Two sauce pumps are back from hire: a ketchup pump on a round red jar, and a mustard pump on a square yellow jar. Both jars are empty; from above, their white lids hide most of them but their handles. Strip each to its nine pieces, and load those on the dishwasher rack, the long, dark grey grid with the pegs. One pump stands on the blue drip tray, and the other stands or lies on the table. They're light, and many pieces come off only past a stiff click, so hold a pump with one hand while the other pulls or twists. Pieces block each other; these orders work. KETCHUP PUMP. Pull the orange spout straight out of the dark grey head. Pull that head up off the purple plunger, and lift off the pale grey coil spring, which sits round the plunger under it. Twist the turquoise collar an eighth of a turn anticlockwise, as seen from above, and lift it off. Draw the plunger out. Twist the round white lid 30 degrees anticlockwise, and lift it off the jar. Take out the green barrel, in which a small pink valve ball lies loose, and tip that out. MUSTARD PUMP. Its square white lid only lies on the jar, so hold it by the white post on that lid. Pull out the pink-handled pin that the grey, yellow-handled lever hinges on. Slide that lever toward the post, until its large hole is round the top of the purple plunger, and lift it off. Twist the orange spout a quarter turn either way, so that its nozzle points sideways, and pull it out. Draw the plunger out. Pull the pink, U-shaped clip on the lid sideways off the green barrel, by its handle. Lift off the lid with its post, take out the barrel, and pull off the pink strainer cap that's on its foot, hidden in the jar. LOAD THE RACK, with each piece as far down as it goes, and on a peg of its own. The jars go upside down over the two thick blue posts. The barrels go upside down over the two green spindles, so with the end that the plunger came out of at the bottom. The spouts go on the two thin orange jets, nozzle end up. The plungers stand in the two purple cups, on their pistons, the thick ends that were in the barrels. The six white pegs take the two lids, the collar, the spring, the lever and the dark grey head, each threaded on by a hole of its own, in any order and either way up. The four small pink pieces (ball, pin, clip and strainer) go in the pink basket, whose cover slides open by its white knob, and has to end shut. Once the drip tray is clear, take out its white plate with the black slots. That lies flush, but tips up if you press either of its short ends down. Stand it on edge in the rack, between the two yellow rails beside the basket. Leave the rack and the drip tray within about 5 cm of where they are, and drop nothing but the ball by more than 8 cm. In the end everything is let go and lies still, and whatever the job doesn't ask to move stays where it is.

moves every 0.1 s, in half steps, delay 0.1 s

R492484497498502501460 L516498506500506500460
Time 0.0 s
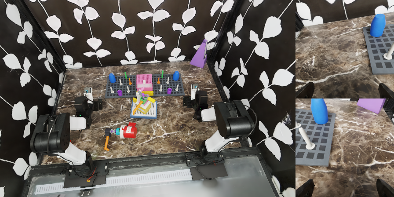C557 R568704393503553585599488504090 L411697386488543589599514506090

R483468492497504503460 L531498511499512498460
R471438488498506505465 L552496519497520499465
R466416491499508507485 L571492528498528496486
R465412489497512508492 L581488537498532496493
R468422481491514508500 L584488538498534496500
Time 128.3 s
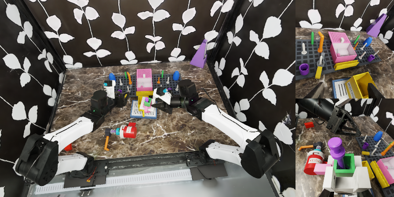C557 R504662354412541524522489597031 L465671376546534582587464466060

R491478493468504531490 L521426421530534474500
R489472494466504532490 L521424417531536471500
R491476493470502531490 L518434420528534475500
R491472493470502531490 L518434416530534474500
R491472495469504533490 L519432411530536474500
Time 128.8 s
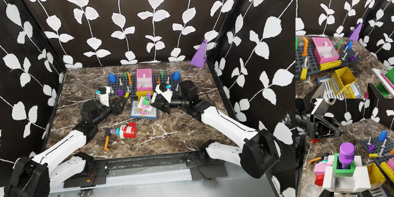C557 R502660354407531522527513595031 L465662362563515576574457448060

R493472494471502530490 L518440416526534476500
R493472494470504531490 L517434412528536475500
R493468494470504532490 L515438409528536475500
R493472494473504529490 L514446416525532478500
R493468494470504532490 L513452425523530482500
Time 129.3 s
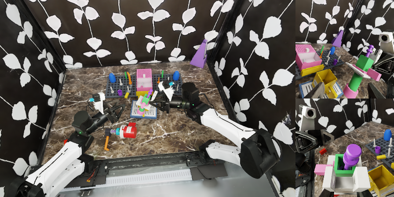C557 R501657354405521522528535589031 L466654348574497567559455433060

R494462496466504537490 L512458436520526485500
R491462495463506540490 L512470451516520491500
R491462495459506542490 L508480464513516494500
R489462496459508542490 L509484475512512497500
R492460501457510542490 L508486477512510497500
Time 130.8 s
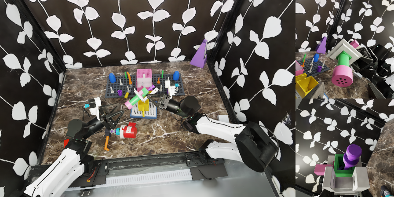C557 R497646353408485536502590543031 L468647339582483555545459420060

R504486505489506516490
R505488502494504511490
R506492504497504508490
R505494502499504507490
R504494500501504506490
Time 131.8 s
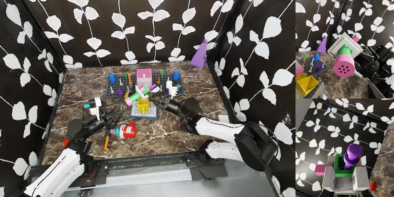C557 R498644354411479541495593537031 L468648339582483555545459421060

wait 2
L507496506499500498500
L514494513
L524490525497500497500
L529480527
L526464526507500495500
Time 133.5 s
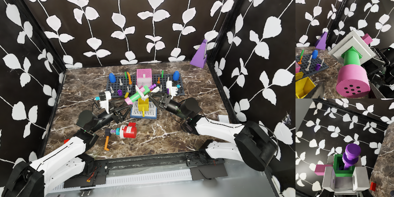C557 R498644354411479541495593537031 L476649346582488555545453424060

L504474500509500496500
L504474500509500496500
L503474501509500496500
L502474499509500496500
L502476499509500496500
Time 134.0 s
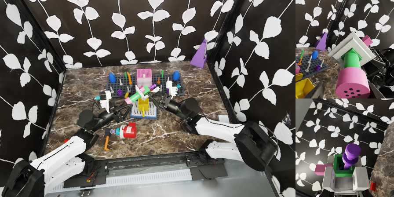C557 R498644354411479541495593537031 L477649347582488556545453424060

L502486499506500498500
L502494499
hold
hold
hold
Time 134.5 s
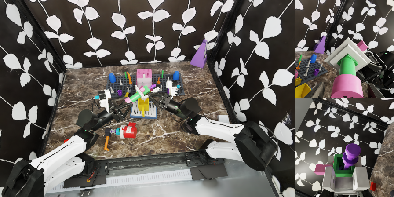C557 R498644354411479541495593537031 L477646347582484555544455422060

L500502500500500500460
L500500500500500500460
L500502500500500500460
L500502500500500500463
L500502500500500500463
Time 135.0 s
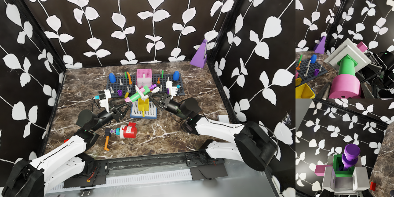C557 R498644354411479541495593536031 L477646347582484555544455422038

L500502500500500500463
R501498502
R502496506501502502490 L497502499
R507492510502506504490 L497504499
R510488513502508504490 L495504498
R515482520502512506490 L495506498
R519480524503516507490 L492506497
R523476527502518510490 L493508494498500501490
R527474532502520510490 L491510495
R527472532504520509490 L491510495
R530470535505522511490 L491510495
R536470537503522512490 L489510496
R539468540503522512490 L489510496
R542468543503522512490 L489510494
R542466543503524512490 L487510495
R543466545503526512490 L488510497
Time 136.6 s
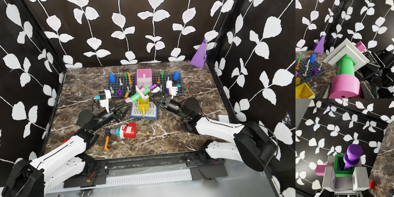C557 R499644354410480539496593537031 L477646346583484554543456421038

R542466547501528513490 L486508497
R542464547502528514490 L487508499
R542464547502530514490 L487506499
R542464547502530514490 L485506500
R540464548502530514490 L485506500
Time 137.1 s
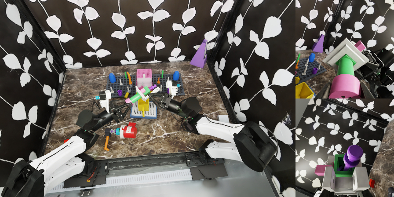C557 R499645354410481538496593537031 L477646346583485553542455421038

R540464548502530514490 L485506500
R540464548502530514490 L485506500
R540464548502530514490 L485506500
R539464546502530514490 L485506500
R537464545502530514490 L487506499500494500490
R534464544502532514490 L487508501499494498490
R532464543503534516490 L487508501499492498490
R534462544503534516490 L488508503499492498490
R531464537504526514490 L491506499
R527466523505516511490 L493506499
R525466518505510511490 L492510497
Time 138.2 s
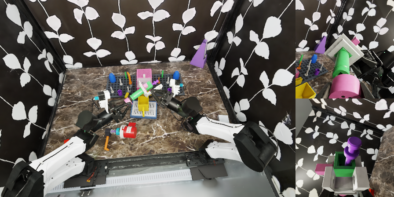C557 R502644359415479549498593536031 L476646346581484556544455422038

R522466510507506510490 L492510497
R518466507506504508490 L495508498
R513466501506502508490 L496508500
R509466496506500508490 L497508499
R505470496504498509490 L496506500
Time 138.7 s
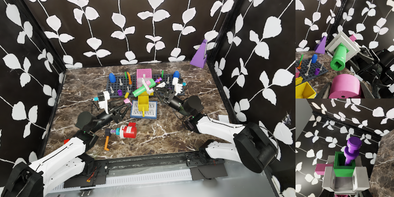C557 R505643362418478553499593537031 L476647346581484556544455422038

R505472496504498509490 L498504501
R506474498504500509490
R504474498503500507490 L498504501
R504474498505500507490 L498504501
R502478499504500505490
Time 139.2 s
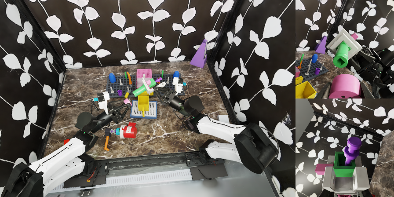C557 R505642362418477552497593537031 L475647345581484556545455423038

R502484499
R500490500
hold
hold
hold
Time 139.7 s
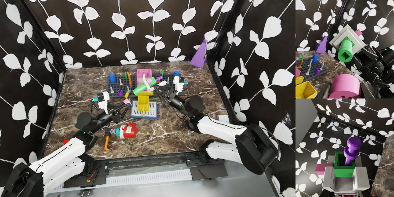C557 R505639362418474552495592538031 L475647346581484556545455423038

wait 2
L506510513493498505490
L507516525491496508490
L512528549484494518490
L517530571480490524490
L514520564485490522490
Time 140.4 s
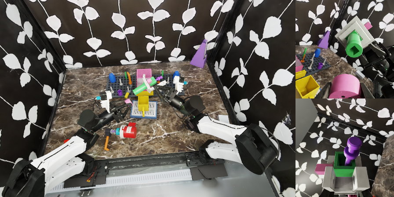C557 R505639362418474552495592538031 L477651349581493558548452427038

L514528564482490525490
L514536568481490528490
L512530564482490525490
L511536567481488528490
L512540569480488530490
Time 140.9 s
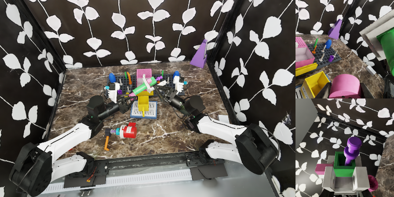C557 R505639362418474552495592538031 L480658362578513562559449437038

L512534562483490527490
L513538566481490528490
L514544568479490531490
L513534562481492528490
L513540562480492528490
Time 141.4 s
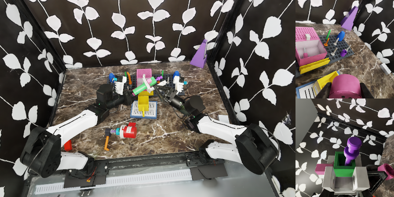C557 R505639362418474552495592538031 L482665375570534563570451449038

L513546562477492532490
L514540557481494528490
L515546559478492529490
L513550560477492532490
L512542554480494528490
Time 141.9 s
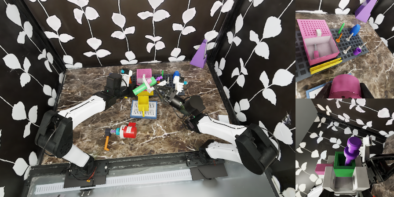C557 R505639362418474552495592538031 L484672387559552561580456460038

L514548553476494530490
L514554553472492532490
L516544548477494527490
L515554546474494531490
L516558541470494532490
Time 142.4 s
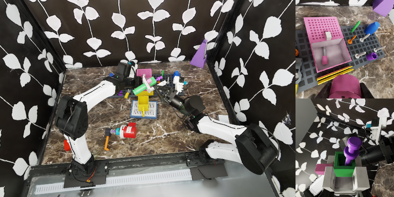C557 R505639362418474552495592538031 L487678401547568556588463471038

L517550540476496530490
L513554531475496528490
L508552518475498528490
L508544518478498525490
L507542512479498522490
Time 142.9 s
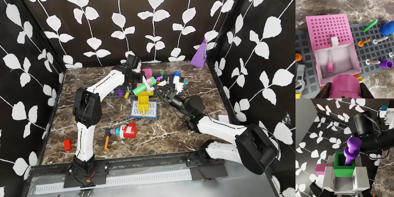C557 R505639362418474552495592538031 L489684412534580549594472479038

L505542502480500519490
L507536497483500516490
L507534495485500515490
L507532497487500514490
L511532500488500514490
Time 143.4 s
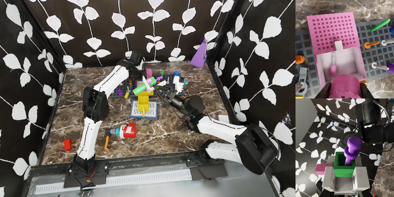C557 R505639362418474552495592538031 L490687416528586544596478483038

L511534500488500514490
L509534496488500512490
L507532491490500511490
L505528487491502508490
L507524486492502508490
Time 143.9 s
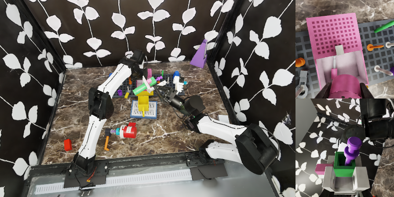C557 R505639362418474552495592538031 L490688419524588541597481484038

L509520490496502506490
L510520493495502504490
L510520493495502504490
L510520493
L506514493
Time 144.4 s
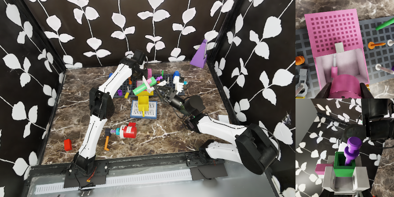C557 R505639362418474552495592538031 L491690417523589539597482484038

L500504496
L498498501
L497498503
L499496503
L499496503
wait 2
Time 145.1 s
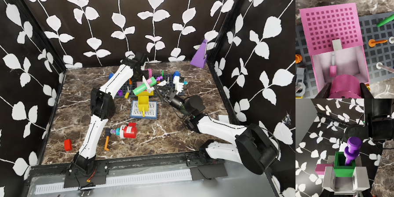C557 R505639362418474552495592538031 L491691417522590538597483484038

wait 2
L501506502
L504512500
L512526502498500501490
L518538501
L522550501496500502490
L522548501
L520536502
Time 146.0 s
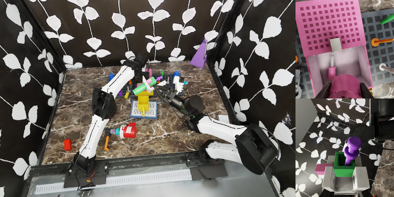C557 R505639362418474552495592538031 L492696417521591536597484484038

L515528504
L511526504
L509530501
L509526501
L510518502
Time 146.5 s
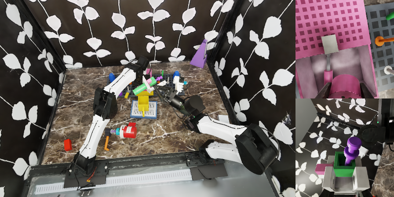C557 R505639362418474552495592538031 L493702416520591535598484484038

L511512504
L510516502
L509512501
L509506501
L509500501
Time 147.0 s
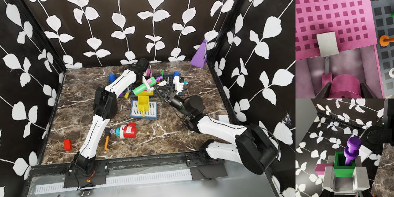C557 R505639362418474552495592538031 L493705417520591535598484484038

L508498499
L508500499
L507500497
L506498498
L504494498
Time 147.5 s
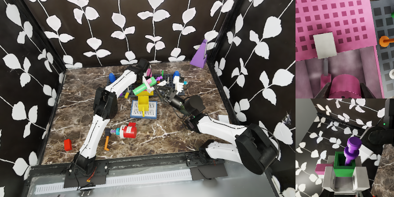C557 R505639362418474552495592538031 L494706417521591536597484484038

L503488501
L502488499
L502488499
L502488499
L502488499
L502488499
L502488499
L502488499
L502490499
L500490500
L500492500
L498494501
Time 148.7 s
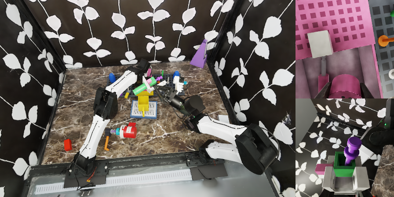C557 R505639362418474552495592538031 L495706417521591536597484484038

L499494503
L499496503
hold
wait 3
R498508501504500494490 L499500503499500498514
R496514502508502488490 L499500503499500498512
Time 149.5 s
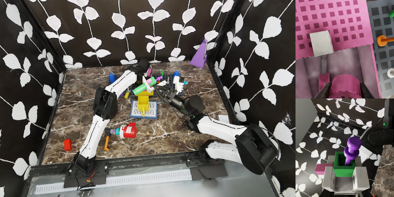C557 R505639362418474552495592538031 L494706416521591536597484484038

R491528504513502475490 L499500503500500500511
R487542506519504463490
R483552507521506454490 L498490501
R482558510524506450490 L497478499
R484558509524506450490 L492454491
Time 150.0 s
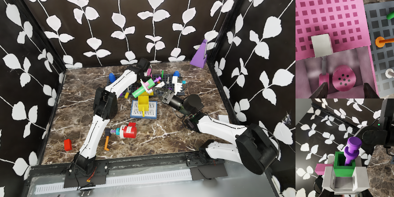C557 R504643362416482551511587548031 L495704417521590537597484484049

R483558507523506451490 L487438480499504503500
R487552506518504460490 L484444474
R486548504515502463490 L479434467500506504500
R488546507515504463490 L478430464502510506500
R488546507515504463490 L473432457501512508500
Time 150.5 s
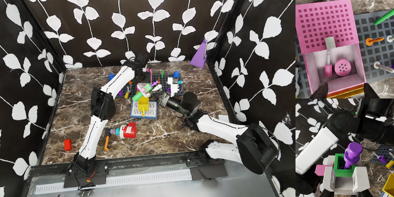C557 R501651363414496551532575558031 L493690415523589539597483483049

R492536506512504473490 L479462466499510509500
R492538508512506473490 L478470464498510510500
R492540508512506471490 L474476461496510511500
R490542507514506468490 L469466454495512513500
R494532507510506474490 L476472465496510511500
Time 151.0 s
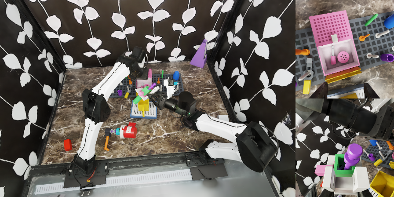C557 R499656363415506552544562564031 L490676409524588542596484478049

R494532507510506474490 L476462465498510510500
R493534509512506473490 L476456465499512509500
R491538508515506470490 L472444460502512510500
R494532507511504476490 L480454469501510508500
R498528505508504479490 L477450462503512507500
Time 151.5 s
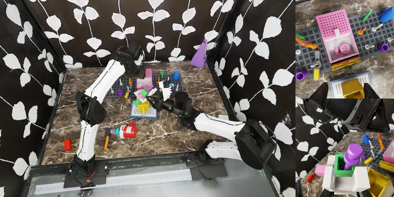C557 R498661364418515555554549568031 L486665403524588541595487472049

R499520507507504482490 L474456455505516511500
R496518506506504484490 L473466448503516512500
R495516504503504488490 L474480435506522515483
R499514503501502493490 L475500426510526518483
R499510503 L480516428510526518490
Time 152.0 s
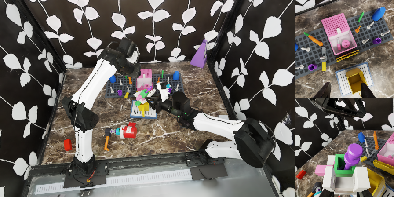C557 R497664364420519557559541570031 L481653392525586544593491465037

R499508503 L491512434518530516500
R499508503 L496508441523532514500
R499508503 L495514439523530514500
R501506502 L499510437523532514500
L504508439525532513500
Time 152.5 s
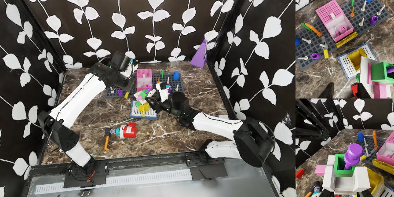C557 R497665365420520557560540570031 L476654374526585546586501448032

L508512447523530514500
L514514457520528515500
L521516469517524514500
L523518477514520513500
L521522482512516512500
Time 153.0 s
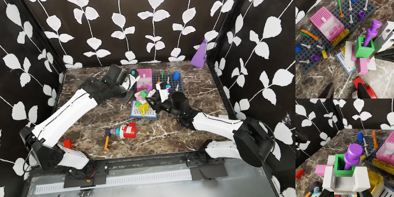C557 R497665365420520557560540569031 L478652360531580551575512435032

L516518487511512510500
L514516492508510509500
L513518494508508508500
L513520494508508508500
L512522493506508508500
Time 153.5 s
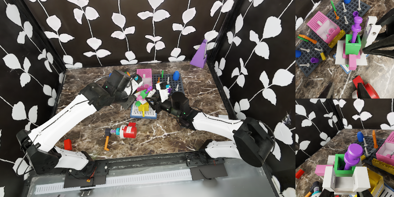C557 R497665365420520557560540569031 L480652356533579552569518430032

L514518492506508508500
L513516499506506508500
L508518503503504507500
L506520508503502507500
L506520508502502506500
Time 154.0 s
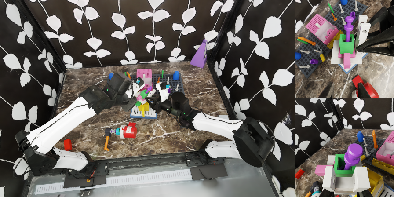C557 R497665365420520557560540569031 L481652354534578553567520428032

L506520508502502506500
L505522507501502506500
L505518507
L504512505
L506512504
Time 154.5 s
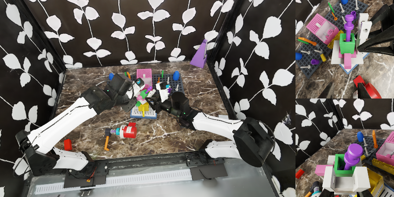C557 R497665365420520557560540569031 L481653354533578554566522428032

L503512503
L503510501
L500506500
hold
hold
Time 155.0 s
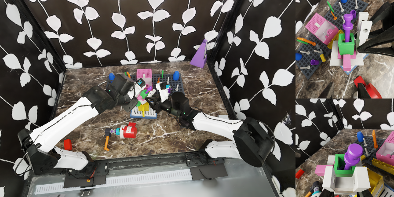C557 R497665365420520557560540569031 L482655355532578553565523428032

hold
L504506505
L509514511498496501500
L518526521
L520530526498494501500
L519526524497494499500
L516518522499492498500
L512512519500494496500
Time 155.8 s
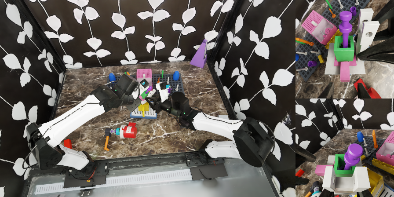C557 R497665365420520557560540569031 L484661358529580552565523428032

L509508516500494496500
L508508514500494496500
L508510514498494496500
L506510513499494498500
L503510512
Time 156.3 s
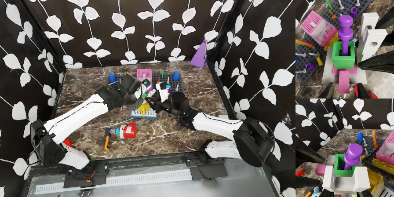C557 R497665365420520557560540569031 L486663360529580552566523428032

L503508512
L501506508
L499504507
L498502505
L498500505
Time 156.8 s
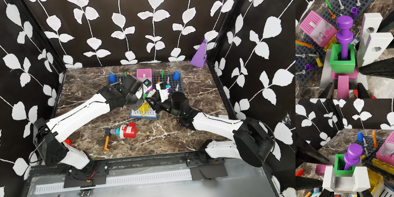C557 R497665365420520557560540569031 L487664361529580553566523429032

L498500505
L498500505
L498500505
hold
hold
hold
